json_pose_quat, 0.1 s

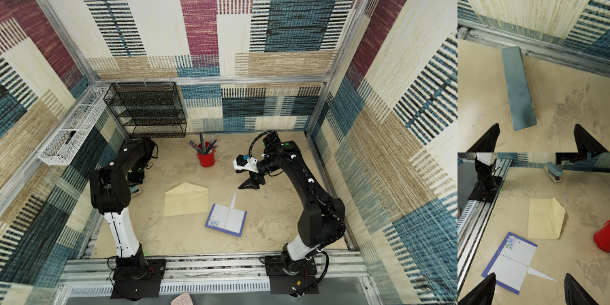R 268 -111 241, -7 81 -58, 100 8 0, 69. L 371 410 107, -11 62 -78, 96 26 7, 77. Camera -132 -74 906, 63 1 -78, -2 -100 -2
{"right": {"position": [0.268, -0.111, 0.241], "rotation": [0.337, -0.602, -0.654, -0.310], "gripper": 0.069}, "left": {"position": [0.371, 0.410, 0.107], "rotation": [0.242, -0.565, -0.755, -0.228], "gripper": 0.077}}

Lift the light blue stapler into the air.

{"right": {"gripper": 0.070}, "left": {"position": [0.360, 0.411, 0.097], "rotation": [0.272, -0.565, -0.751, -0.204], "gripper": 0.078}}
